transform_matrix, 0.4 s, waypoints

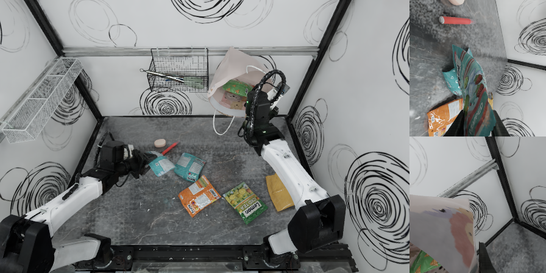R 451 -290 403, 89 -45 -10, -45 -78 -44, 3. L 330 151 173, 60 -60 -54, 38 -37 84, 28. Camera -128 -61 879, 64 0 -77, -1 -100 0
right matrix: -0.116 -0.445 0.888 0.451 -0.439 -0.779 -0.448 -0.290 0.891 -0.441 -0.105 0.403; gripper: 0.003
left matrix: 0.704 0.383 0.598 0.330 0.711 -0.374 -0.596 0.151 -0.004 0.844 -0.536 0.173; gripper: 0.028

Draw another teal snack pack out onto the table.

right gripper: 0.001
left matrix: 0.743 0.374 0.555 0.324 0.669 -0.397 -0.629 0.155 -0.015 0.838 -0.545 0.110; gripper: 0.025
